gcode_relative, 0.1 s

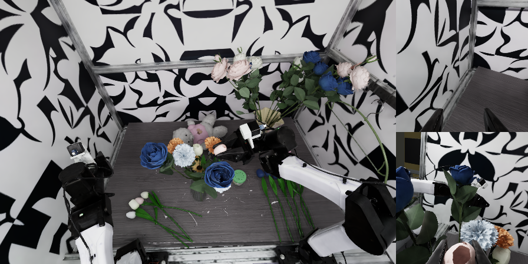R 229 9 396, -25 96 15, 96 22 18, 23. L 278 436 326, 88 41 -23, 43 -90 0, 41. Camera -75 68 824, 67 0 -74, -4 -100 -3

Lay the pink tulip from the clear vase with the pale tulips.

T1 G91 G1 X-0.2 Y-1.8 Z11.6 A0.0 B0.5 C-1.9 S20.3
T2 G91 G1 X0.0 Y0.0 Z0.0 A0.0 B0.0 C0.0 S40.2
